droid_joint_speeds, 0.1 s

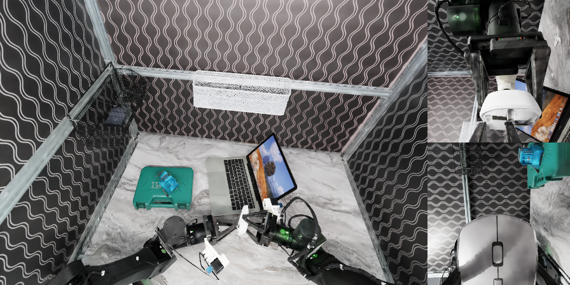R joints 35 75 22 52 -41 90, 226 -20 203, 26 97 -2, -4 -1 -100, 58. L joints -40 65 17 51 31 90, 204 23 216, 33 -94 2, 3 -1 -100, 18. Camera -60 76 876, 67 5 -74, 11 -99 3

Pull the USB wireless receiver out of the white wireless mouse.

[0.00, 0.00, 0.00, 0.00, 0.00, 0.00, 0.44, 0.00, 0.00, 0.00, 0.00, 0.00, 0.00, 0.81]
